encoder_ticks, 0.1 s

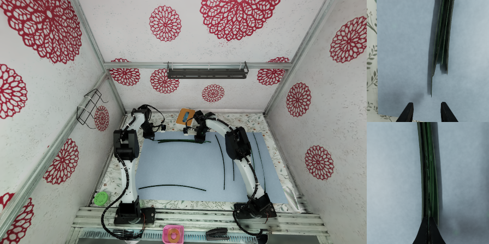R joints 25 141 119 -63 -13 -53, 436 -50 24, 2 25 -97, 98 -17 -2, 0. L joints -2 134 114 -66 8 81, 465 255 50, 6 -15 -99, -99 -9 -5, 34. Camera -155 46 901, 66 -1 -75, -4 -100 -2
2337,3650,3405,1327,1902,1449,0,2024,3578,3342,1296,2145,2969,34

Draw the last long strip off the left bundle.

2337,3650,3405,1327,1902,1449,0,2019,3625,3363,1283,2156,2974,34
